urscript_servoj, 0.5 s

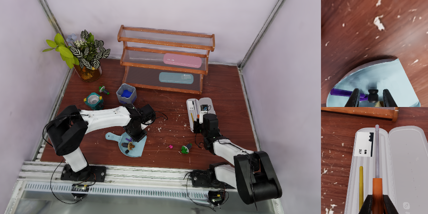R joints 15 68 13 17 5 4, 294 -252 41, 77 8 -64, 10 -99 0, 12. L joints -50 99 61 -52 -1 -10, 185 75 32, 1 1 -100, -66 -75 -1, 27. Camera -135 -40 883, 51 0 -86, 4 -100 2
servoj([0.2541, 1.1953, 0.2220, 0.2914, 0.0912, 0.0739]) # right
rq_move(222) # right
servoj([-0.8767, 1.7327, 1.0731, -0.9027, -0.0111, -0.1734]) # left
rq_move(182) # left

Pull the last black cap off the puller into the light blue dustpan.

servoj([0.2498, 1.3559, 0.1625, 0.4958, 0.0799, 0.0669]) # right
rq_move(255) # right
servoj([-0.4084, 1.2710, 0.7266, -0.4447, 0.2155, 0.6558]) # left
rq_move(163) # left
